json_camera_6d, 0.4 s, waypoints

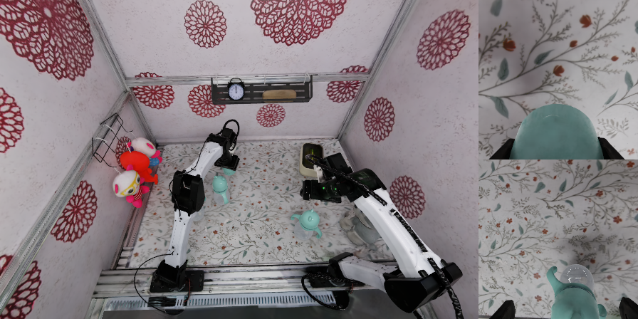R 276 130 740, -14 30 95, 99 12 10, 82. L -51 37 1010, 14 43 89, 94 21 -25, 64. Camera 895, -2 -64 -76
{"right": {"position": [0.276, 0.130, 0.740], "rotation": [0.082, -0.948, 0.308, 0.987, 0.119, 0.104], "gripper": 0.082}, "left": {"position": [-0.051, 0.037, 1.010], "rotation": [0.298, -0.877, 0.377, 0.944, 0.213, -0.250], "gripper": 0.064}}

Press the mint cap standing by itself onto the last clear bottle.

{"right": {"position": [0.276, 0.130, 0.740], "rotation": [0.082, -0.948, 0.308, 0.987, 0.119, 0.104], "gripper": 0.083}, "left": {"position": [-0.097, -0.012, 0.876], "rotation": [-0.179, -0.924, 0.337, 0.957, -0.243, -0.158], "gripper": 0.054}}
